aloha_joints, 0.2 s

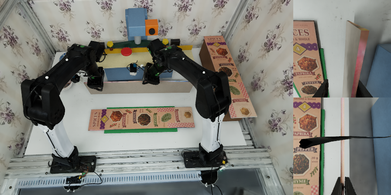R joints 27 114 98 -57 -23 -57, 361 -34 154, 7 49 -87, 100 -3 7, 4. L joints -18 109 95 -72 1 -108, 353 189 145, 7 -3 -100, 100 0 7, 39. Camera -145 -25 840, 52 -2 -86, -4 -100 0
[-0.314, 1.895, 1.659, -1.265, 0.010, -1.885, 0.43, 0.472, 1.985, 1.713, -0.986, -0.409, -1.001, 0.04]

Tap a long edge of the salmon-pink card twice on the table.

[-0.316, 1.896, 1.674, -1.278, -0.007, -1.885, 0.43, 0.471, 1.983, 1.710, -1.000, -0.426, -1.021, 0.00]
